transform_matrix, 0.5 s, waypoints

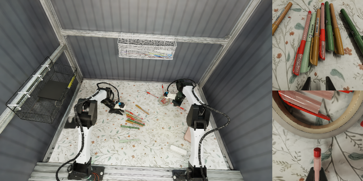R 492 -295 24, 3 1 -100, 86 -51 3, 8. L 392 138 31, -22 -72 -66, -94 33 -5, 24. Camera -69 31 871, 63 0 -77, 4 -100 2
right matrix: 0.509 0.860 0.033 0.492 0.860 -0.510 0.005 -0.295 0.021 0.026 -0.999 0.024; gripper: 0.008
left matrix: -0.249 -0.944 -0.216 0.392 -0.615 0.326 -0.717 0.138 0.748 -0.046 -0.662 0.031; gripper: 0.024

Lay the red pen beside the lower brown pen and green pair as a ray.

right matrix: 0.502 0.865 0.012 0.492 0.864 -0.502 0.025 -0.295 0.028 -0.002 -1.000 0.016; gripper: 0.000
left matrix: -0.222 -0.940 -0.259 0.385 -0.609 0.341 -0.716 0.137 0.761 -0.001 -0.649 0.014
